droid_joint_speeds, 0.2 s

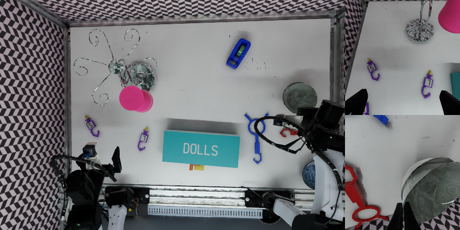R joints -16 95 69 -44 -3 -107, 356 -394 89, 31 -5 -95, 95 2 31, 3. L joints 10 43 52 -53 6 7, 234 326 219, 70 0 -71, 0 -100 0, 93. Camera 377 -4 1071, -2 10 -99, -1 -100 -10

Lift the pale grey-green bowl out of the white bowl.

[0.13, -0.06, 0.53, -0.55, 0.12, 0.34, 1.00, 0.00, 0.00, 0.00, 0.00, 0.00, 0.00, 0.00]
